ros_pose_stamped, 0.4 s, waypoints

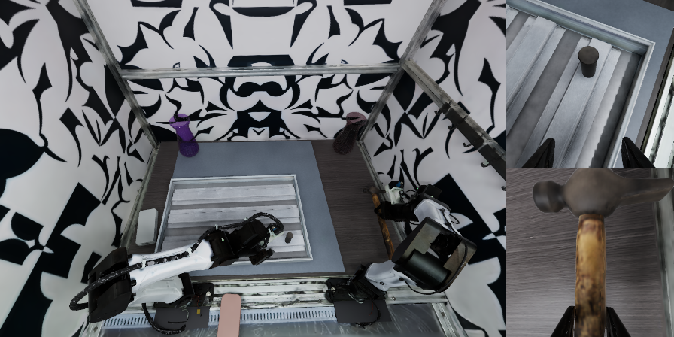R 263 -462 81, 43 10 -89, -10 -98 -17, 25. L 135 11 110, 27 -57 -77, -91 -42 -1, 56. Camera -101 72 880, 60 -2 -80, -3 -100 0
right_pose: {position: {x: 0.2625, y: -0.4622, z: 0.0805}, orientation: {x: -0.971, y: 0.069, z: -0.219, w: 0.069}}
right_gripper: {position: 0.0254}
left_pose: {position: {x: 0.1353, y: 0.0113, z: 0.1097}, orientation: {x: 0.792, y: -0.510, z: 0.285, w: 0.179}}
left_gripper: {position: 0.0556}

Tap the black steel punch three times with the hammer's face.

right_pose: {position: {x: 0.2652, y: -0.4642, z: 0.0835}, orientation: {x: -0.970, y: 0.066, z: -0.225, w: 0.064}}
right_gripper: {position: 0.0000}
left_pose: {position: {x: 0.1353, y: 0.0114, z: 0.1096}, orientation: {x: 0.792, y: -0.510, z: 0.285, w: 0.179}}
left_gripper: {position: 0.0562}
